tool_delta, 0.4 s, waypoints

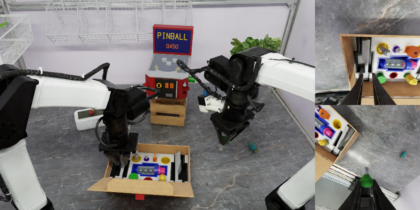R 187 511 550, -5 100 7, 80 0 59, 27. L -109 602 553, 1 100 7, 100 0 -7, 18. Camera 678, 0 58 81, 100 0 0

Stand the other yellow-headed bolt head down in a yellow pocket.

R500500500500500500489 L482549467501495489509
